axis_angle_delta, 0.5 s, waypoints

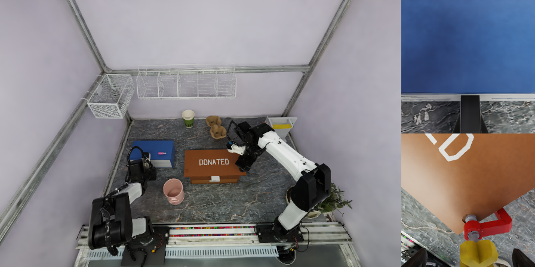R 276 -170 164, -1 -1 -100, 78 -62 0, 83. L 322 337 42, 73 -1 -69, -1 -100 0, 9. Camera -115 52 888, 63 0 -77, -1 -100 -1

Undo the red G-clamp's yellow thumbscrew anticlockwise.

right position: 0.2 0.1 0.1; rotation: 0.39 -0.79 0.47 1.0
left gripper: 0.3
